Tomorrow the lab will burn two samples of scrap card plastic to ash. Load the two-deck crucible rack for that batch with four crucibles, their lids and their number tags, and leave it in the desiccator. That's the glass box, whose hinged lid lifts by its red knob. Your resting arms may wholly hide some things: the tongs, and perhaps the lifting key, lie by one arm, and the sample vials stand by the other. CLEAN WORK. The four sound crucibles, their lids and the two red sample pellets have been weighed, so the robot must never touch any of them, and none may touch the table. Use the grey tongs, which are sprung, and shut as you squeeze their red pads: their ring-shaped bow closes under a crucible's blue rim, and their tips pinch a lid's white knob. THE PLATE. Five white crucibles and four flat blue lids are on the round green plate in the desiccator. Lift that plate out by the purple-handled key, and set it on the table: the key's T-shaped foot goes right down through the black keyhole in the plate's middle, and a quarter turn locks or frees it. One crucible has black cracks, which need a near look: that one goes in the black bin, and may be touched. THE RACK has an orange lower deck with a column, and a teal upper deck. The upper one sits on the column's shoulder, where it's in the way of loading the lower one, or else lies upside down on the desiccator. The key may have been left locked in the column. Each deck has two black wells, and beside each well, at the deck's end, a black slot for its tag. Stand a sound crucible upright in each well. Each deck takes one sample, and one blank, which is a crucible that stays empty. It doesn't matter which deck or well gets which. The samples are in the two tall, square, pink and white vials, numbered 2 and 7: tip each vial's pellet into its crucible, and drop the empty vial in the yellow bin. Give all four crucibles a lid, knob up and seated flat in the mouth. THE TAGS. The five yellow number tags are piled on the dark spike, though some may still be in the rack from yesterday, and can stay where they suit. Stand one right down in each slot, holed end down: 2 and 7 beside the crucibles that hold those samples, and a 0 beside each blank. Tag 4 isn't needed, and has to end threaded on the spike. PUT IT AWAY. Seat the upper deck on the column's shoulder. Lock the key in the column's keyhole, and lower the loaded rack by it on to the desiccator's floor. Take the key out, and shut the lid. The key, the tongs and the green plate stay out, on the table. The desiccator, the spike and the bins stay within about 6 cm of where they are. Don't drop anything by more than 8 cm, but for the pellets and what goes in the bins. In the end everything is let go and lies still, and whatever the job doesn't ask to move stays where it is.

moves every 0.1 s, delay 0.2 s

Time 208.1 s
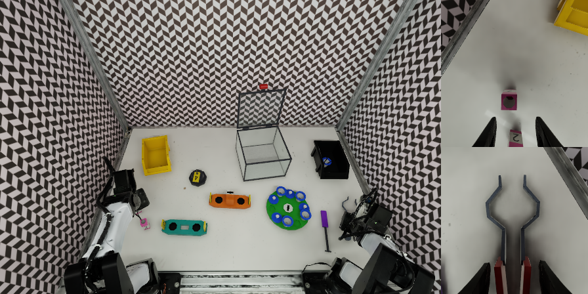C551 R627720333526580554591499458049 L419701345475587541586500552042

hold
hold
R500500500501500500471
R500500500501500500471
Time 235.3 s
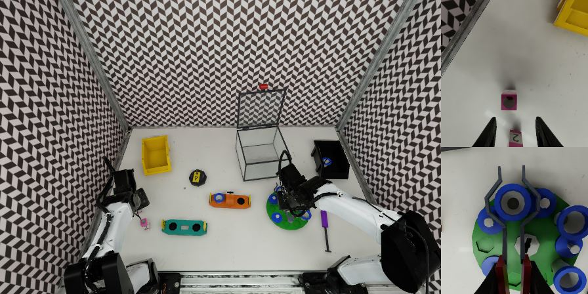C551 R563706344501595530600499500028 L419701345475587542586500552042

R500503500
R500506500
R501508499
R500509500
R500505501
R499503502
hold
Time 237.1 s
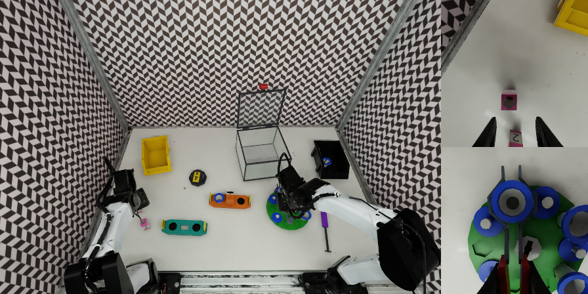C551 R563709344501595530600499500022 L419701345475587542586500552042

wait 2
R500488500
R500477500
R497453499
R493431501502501501500
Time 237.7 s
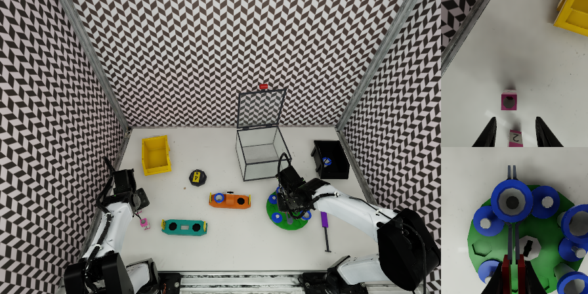C551 R564708344502596529600498500019 L419701345475587542586500552042

R485419499503502501500
R481419492
R471431484499503498500
R466443480496505497500
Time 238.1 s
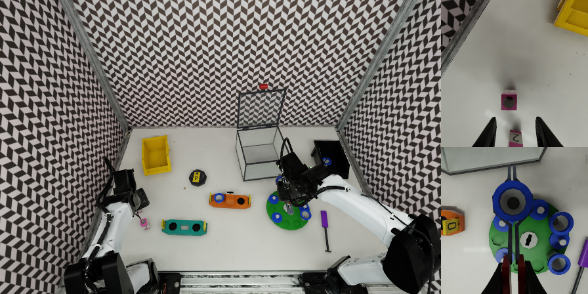C551 R559689347499595533600501500019 L419701345475587542586500552042

R464466480495506496500
R467482482496508495500
R470490484497508495500
R481491490499508496500
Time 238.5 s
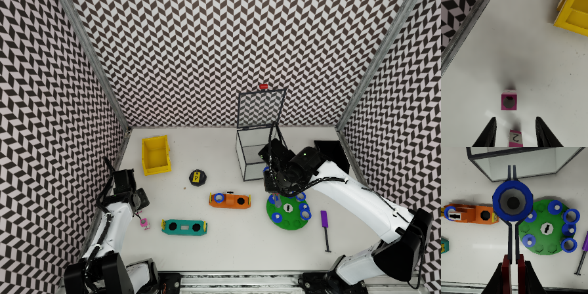C551 R544672344497595532600502502019 L419701345475587542586500552042

R479497493501507498500
R478505493502507498500
R469511493503506499500
R474509496503505500500
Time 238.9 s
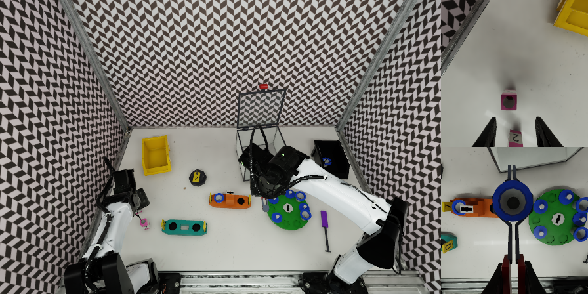C551 R535673341502596528600499498019 L419701345475587542586500552042

R477513500504505501500
R480518502505505502500
R478527501505505501500
R483526499503504500500
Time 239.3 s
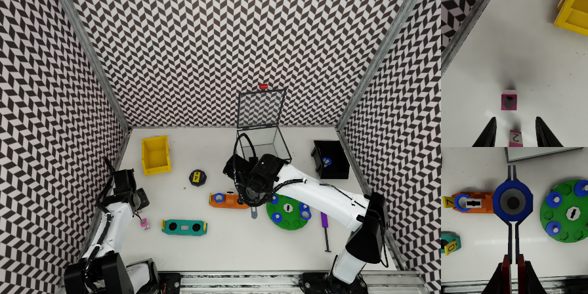C551 R527679338504596527600498495019 L419701345475587542586500552042

R487530501503503500500
R491528503504503501500
R493528502504503500500
R492525502504502500500
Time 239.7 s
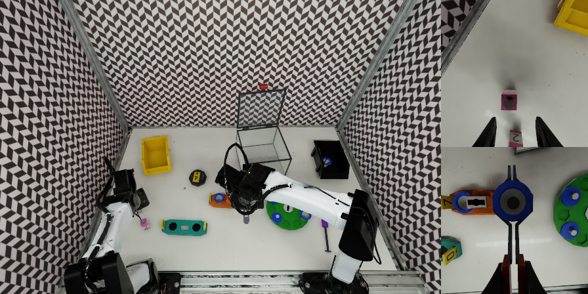C551 R522689337504596527600497493019 L419701345475587542586500552042

R491519503504502501500
R494515503504501501500
R496512503504501500500
R498510502503501499500
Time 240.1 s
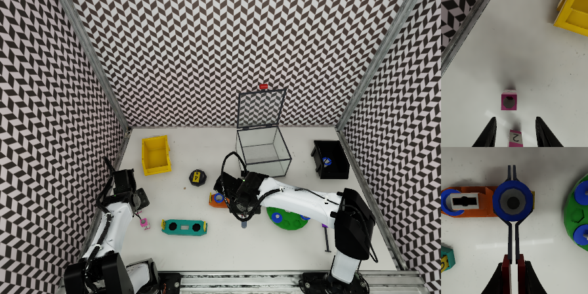C551 R521698337504596528600498492019 L419701345475587542586500552042

R498509501503501499500
R499509501503501499500
R500509500503501499500
R500509500503501498500
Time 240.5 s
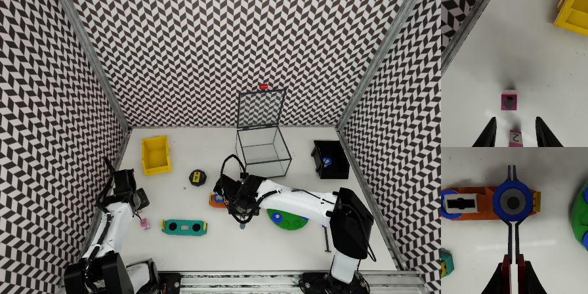C551 R520701338503596528600499492019 L419701345475587542586500552042

R500507501503500498500
R500504501503500498500
R501502500502500498500
R501500500502500498500
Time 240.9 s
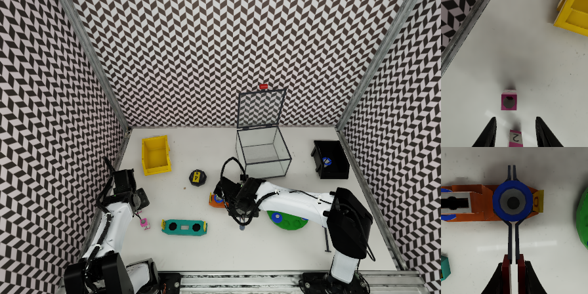C551 R520704338503596529600499491019 L419701345475587542586500552042

R501500500502500498500
R501500500502501498500
R500502499502500498500
R499505498
R497507498
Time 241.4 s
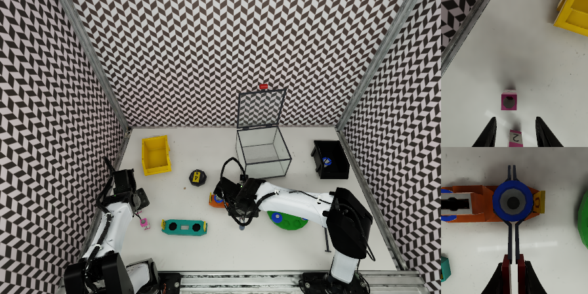C551 R520704338503596529600500491019 L419701345475587542586500552042

R497507498
R498504499
hold
hold
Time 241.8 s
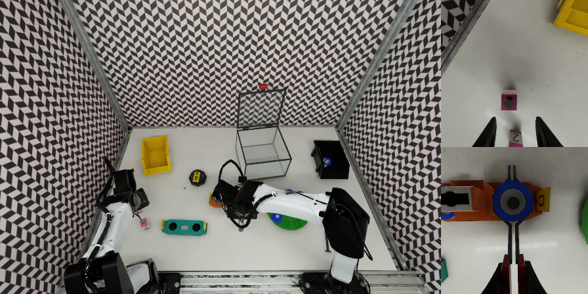C551 R519706337504595530600499492019 L419701345475587542586500552042

hold
R501503500
R501506500
R501509500
R500510501
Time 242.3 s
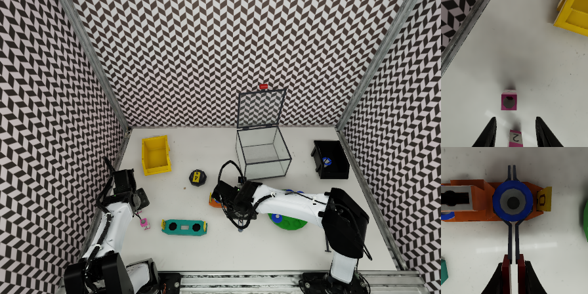C551 R519707337504595530600499492019 L419701345475587542586500552042

R499507501
R499507501
R499507501
R499506500
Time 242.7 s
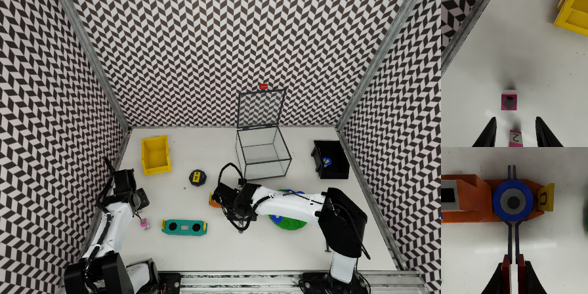C551 R519710337505595530600498492019 L419701345475587542586500552042

R499504500
R499502500
hold
hold
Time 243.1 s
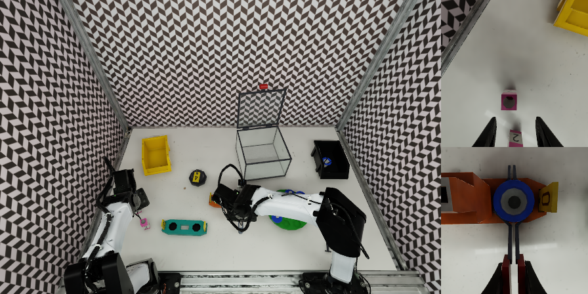C551 R519711337504595531600498492019 L419701345475587542586500552042

hold
R500501500500500499508
R501501500500500499508
R500500500500500500505
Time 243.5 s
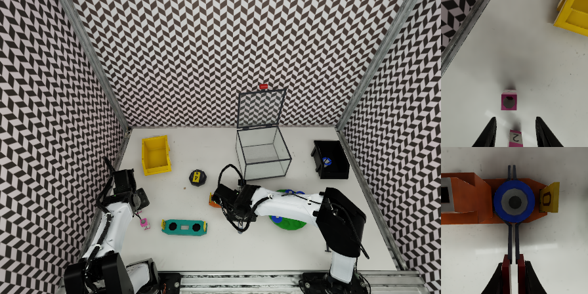C551 R519711337504595531600498492020 L419701345475587542586500552042

hold
hold
hold
R500489500 L497504500
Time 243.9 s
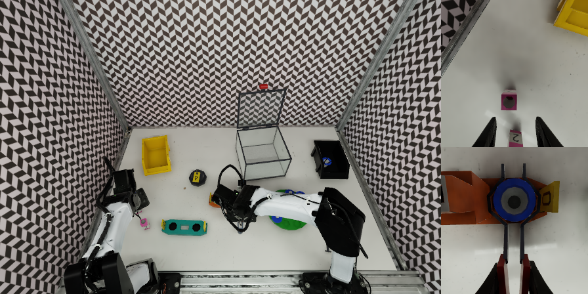C551 R519712337505595531600498491027 L418701345475587542586500552042

R500480500 L495507500
R499471500 L493510499500501500500
R497462502 L495513499
R497452501 L497511499499503500500
R500444500 L499508501500503500500
R501441499 L499506501500503500500
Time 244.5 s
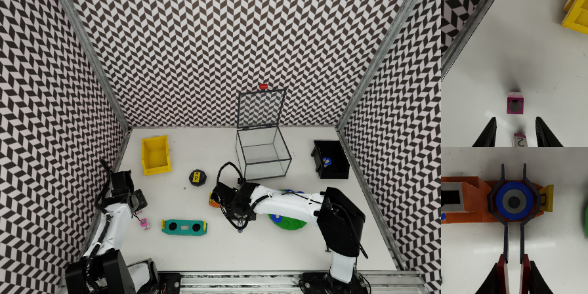C551 R519708337506595530600496491027 L416703345474587541585501553042

R506440496 L500506501
R511442492 L501506500
R514444490 L501505500
R522447485 L502505499
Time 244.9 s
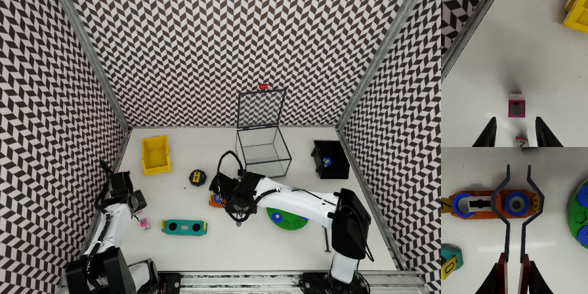C551 R518694338504595531600498491027 L415704345474587542586501551042

R528452481 L502505499
R532456478 L501504499
R536468475 L501503500
R539480473
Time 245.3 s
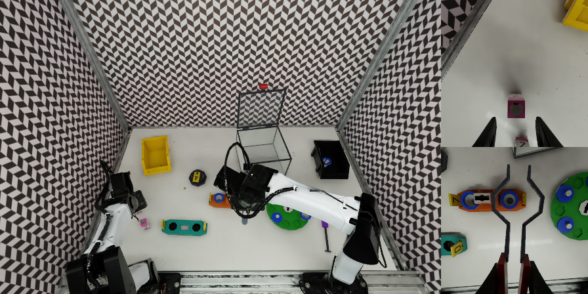C551 R523681334504595531600498492027 L416705345475587542586501551042

R542492472
R540504473
R535512476
R532517478
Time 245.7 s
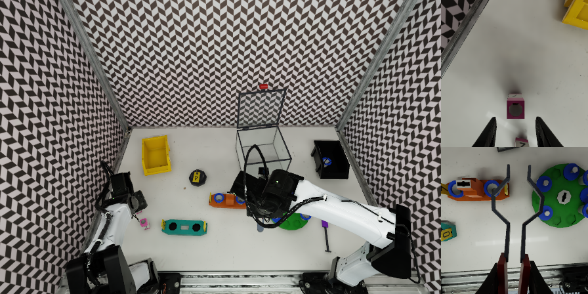C551 R534676325504595531600498492027 L416705345475587542586500550042

R527521482502501502500
R523523485502502503500
R520526486503502504500
R515529489503502504500
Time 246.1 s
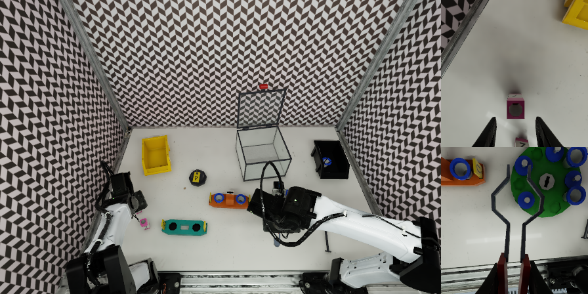C551 R546684317507595529600494493027 L416705345475587542586500550042

R509528493503501505500
R505525497503501505500
R501520499503501505500
R498512500503501505500
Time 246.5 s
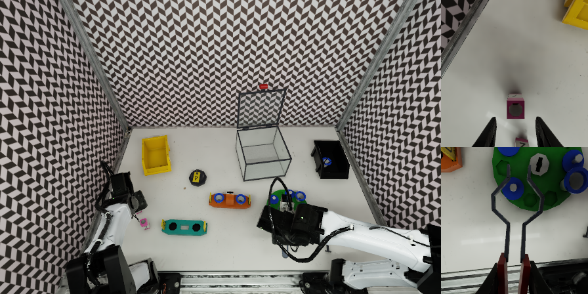C551 R553695312508595529599494492027 L416705345475587542586500550042

R497509502502501505500
R497508503502501504500
R498508502502501503500
R498507502502501503500
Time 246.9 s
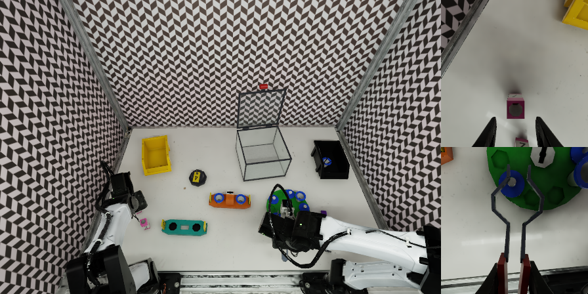C551 R554701311506595530600496492027 L416705345475587542586500550042

R498506502502501503500
R498506502
R499506502
R499506502
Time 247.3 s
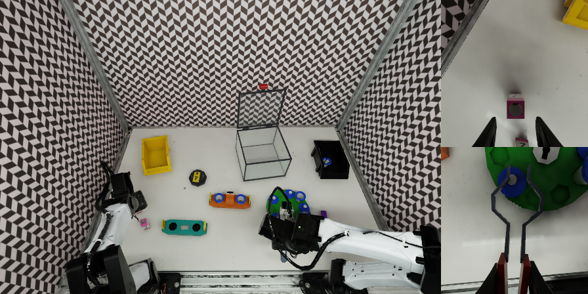C551 R554704311505595531600497491027 L416705345475587542586500550042

R499503502
hold
hold
hold
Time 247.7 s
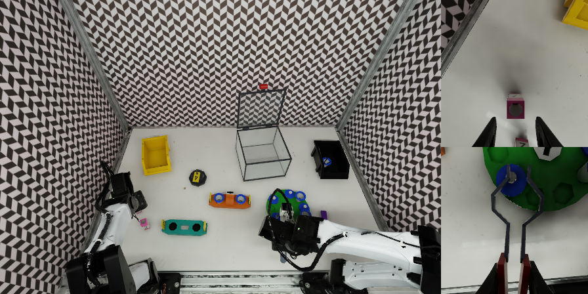C551 R554706311505595531600498491027 L416705345475587542586500550042

hold
hold
L499510501
L498519503501500500500
L497525504
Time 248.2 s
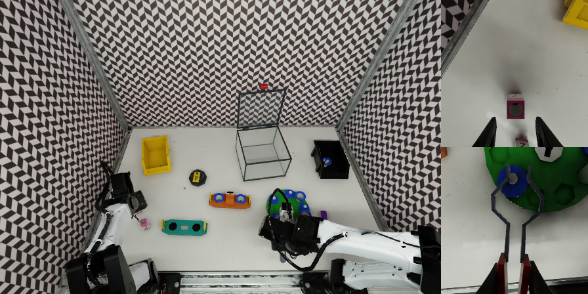C551 R553706311505595531600498491027 L416705345475587542586501550042

L496521507503500501500
L495513511505500502500
L495504512506500502500
L495502511506500502500
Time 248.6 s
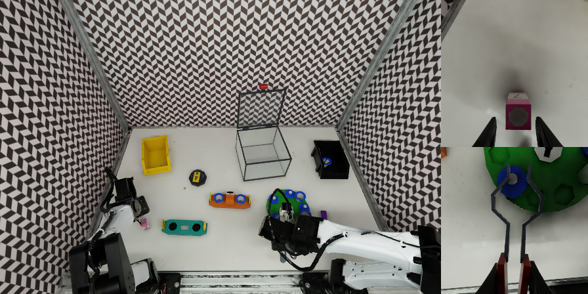C551 R554706311505595532600498491027 L416714344476589539586501550042

L495502510505500501500
L496505508503500501500
L497507506
L497506506
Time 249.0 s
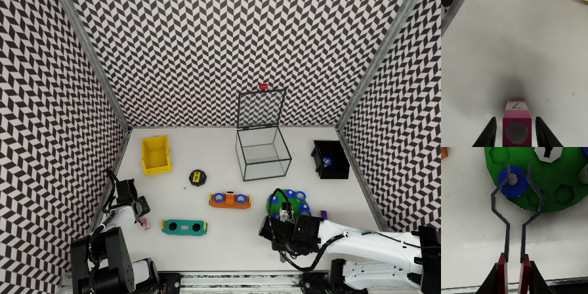C551 R554706311504595532600498491027 L415717346475587542586501551042

L497506506503501501500
L497503506503501501500
L497501505503501501500
L498498505
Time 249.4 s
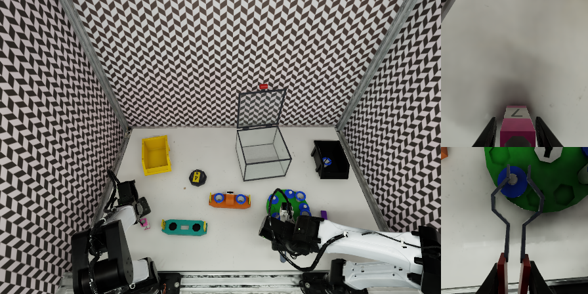C551 R554706311504595532600498491027 L415720346475587542586501550042

L498498504
L499498503
L499499502
L499499502
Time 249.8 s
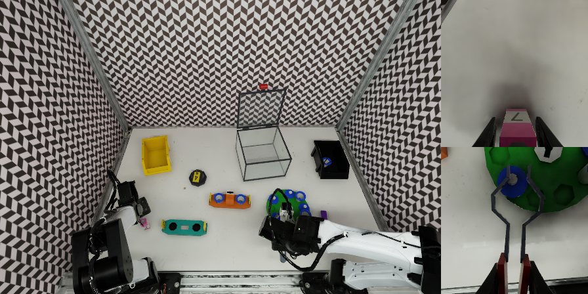C551 R554706311504595532600498491027 L415720347475587543586500550042

hold
hold
hold
hold
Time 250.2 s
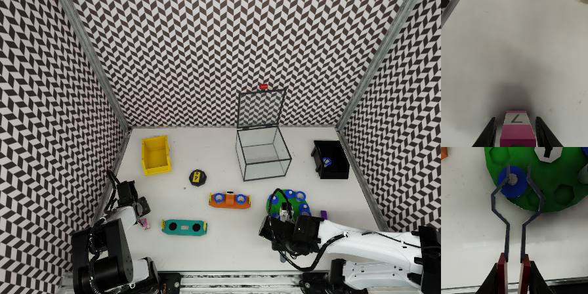C551 R554706311504595532600498491027 L415720347475586544587500550042

L500500500500499500475
L500500500500499500475
L500500500500499500486
L500500500500500500495
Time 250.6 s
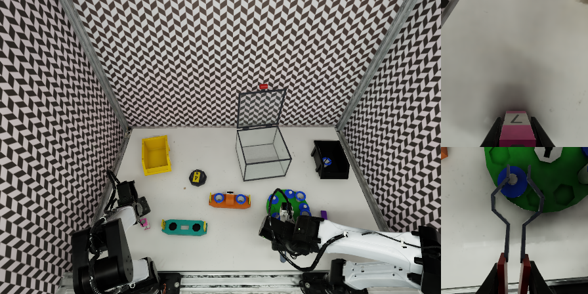C551 R554706311504595532600498491027 L415720347475586544587500550027

L500499500500500500495
L500500500500500500495
L500490500500503500505
L500480500500506500500
L501476502500514500500
L502473506501521501500
L504476509501526501500
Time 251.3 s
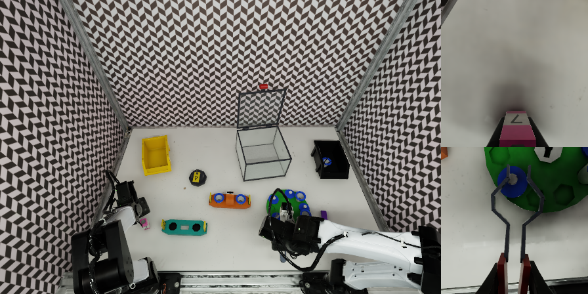C551 R554706311504595532600498491027 L414719347476587544588500548023

L508480508500529500500
L510480511500530500500
L511480514501531500500
L512482517501531500500
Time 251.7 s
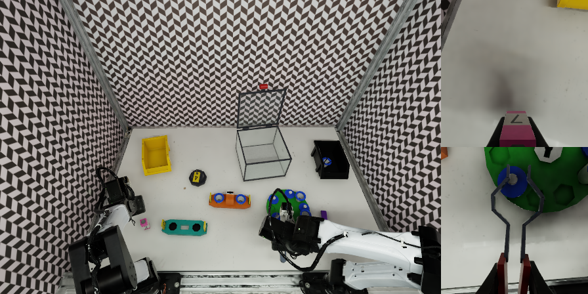C551 R554706311504595532600498491027 L414713348485587547596501529023

L513486517500531500500
L515489518500531500500
L516489519501531499500
L516490523501531499500
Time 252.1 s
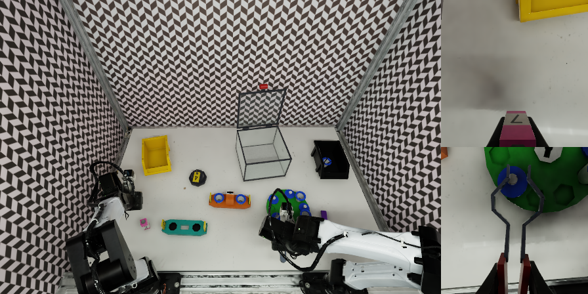C551 R554706311504595532600498491027 L416709353498587550600501502023

L517492525501531499500
L519497528501531499500
L521501530501531499500
L522509526501527498500
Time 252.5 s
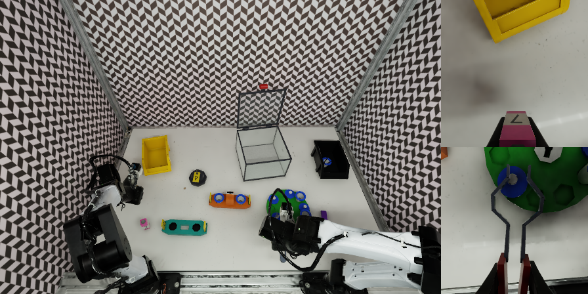C551 R554706311504595532600498491027 L418708360510587548597502476023

L519512520502521498500
L515513514502516498500
L512509515503513498500
L509505516504511499500
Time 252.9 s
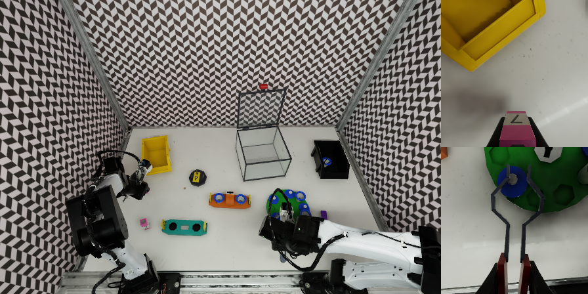C551 R554706311504595532600498491027 L422713367521588542589500454023

L508501516505509499500
L507500513505507499500
L507501511504506498500
L506502509503505498500
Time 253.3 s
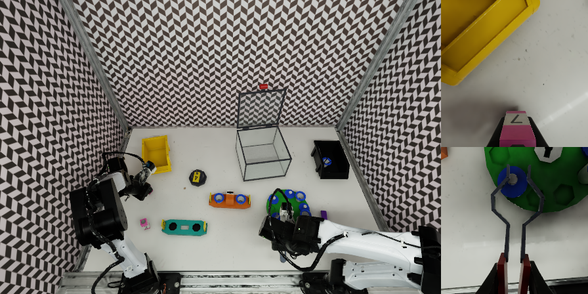C551 R554706311504595532600498491027 L423718369524588540585501448023

L506503507503504497500
L506502506503503497500
L507500506503503497500
L507499503502503497500
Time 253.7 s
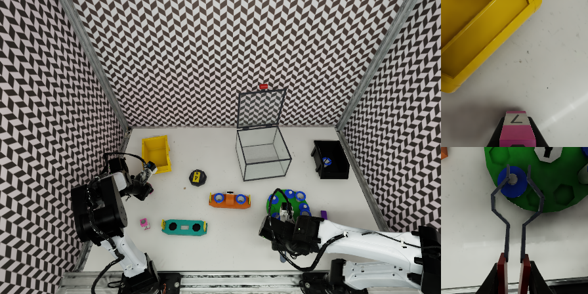C551 R554706311504595532600498491027 L423719370525588541584502446023

L508499502501503497500
L508500500500503497500
L508500500500503497500
L507500500500503497500
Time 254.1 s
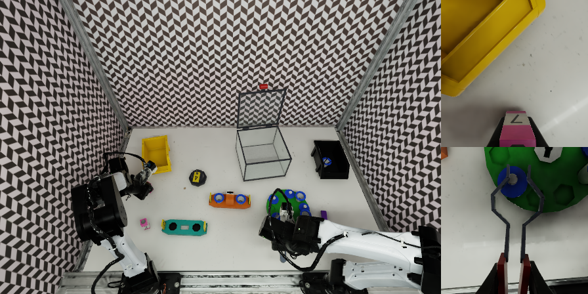C551 R554706311504595532600498491027 L423719371525587543584503446023

L505499500
L503499500
hold
hold
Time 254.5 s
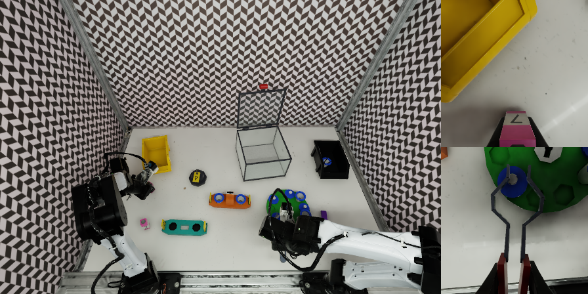C551 R554706311504595532600498491027 L425720371528586542583501444023

hold
L499499501
L499499502
hold
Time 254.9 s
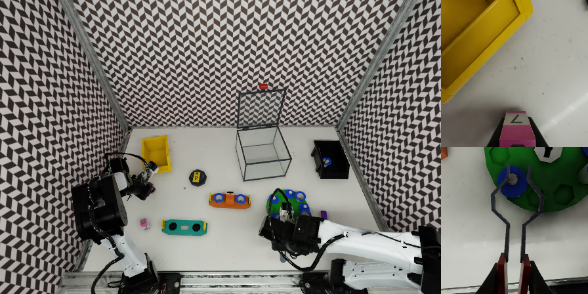C551 R554706311504595532600498491027 L425720371529586542582500443023

L499499501500499501518
L499499500500499501518
L499500500500499501512
hold
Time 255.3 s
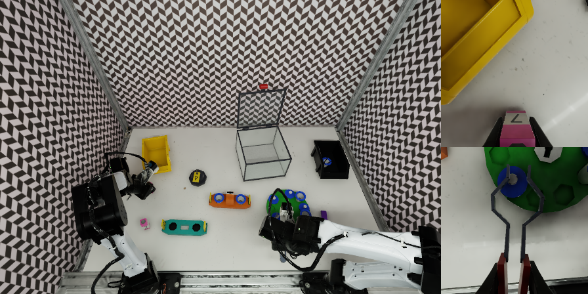C551 R554706311504595532600498491027 L425719371529586542582500443034

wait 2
L499490500506499496500
L499480501512499492500
L501480501518500488500
L501482501522500486500
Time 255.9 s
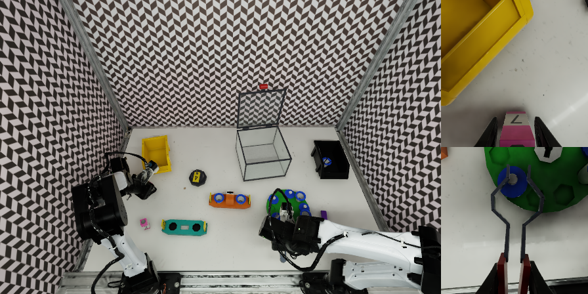C551 R554706311504595532600498491027 L426719371529585543582500443040

L503486504524501486500
L505488506525502486500
L504486509526502486500
L503486510527502485500
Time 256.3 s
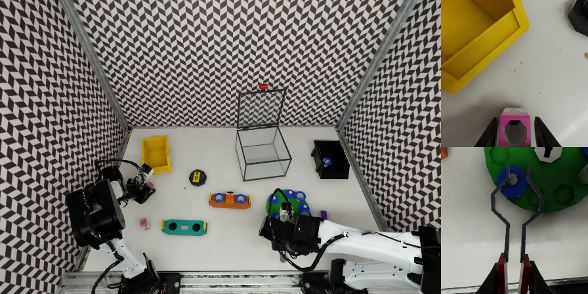C551 R554706311504595532600498491027 L425718370538574556584498445040

L503489508526503485500
L503491506526503484500
L503493505525503486500
L503493505523502488500
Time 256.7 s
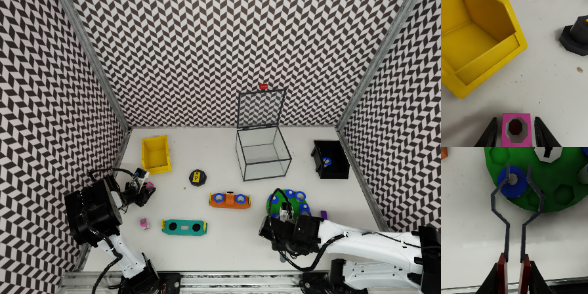C551 R554706311504595532600498491027 L426717371547554570584498445040

L502491505519502492500
L501491504514502496500
L499492503510502499500
L499498500507502500500
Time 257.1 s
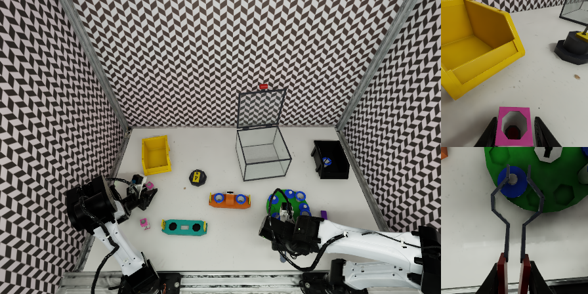C551 R554706311504595532600498491027 L427719372552536577583497445040

L500504498504501499500
L500505497
L500502497
L500499496
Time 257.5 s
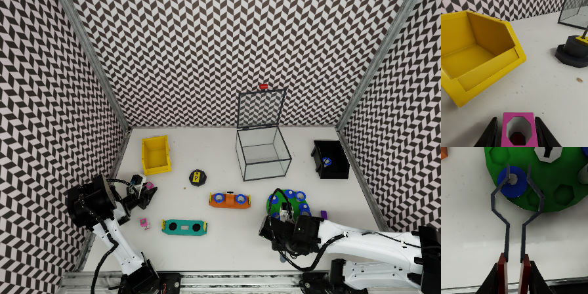C551 R554706311504595532600498491027 L427719374553532579583500444040

L500499496
L501500495
L501501496
L501501497
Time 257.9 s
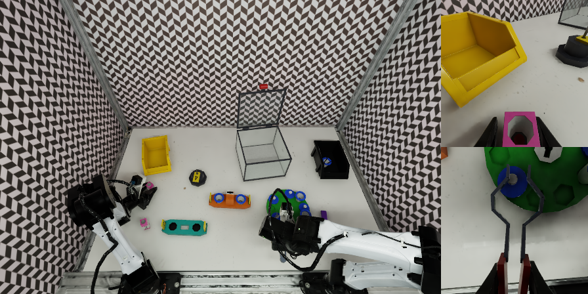C551 R554706311504595532600498491027 L426719374553531579583501444040

hold
hold
hold
hold
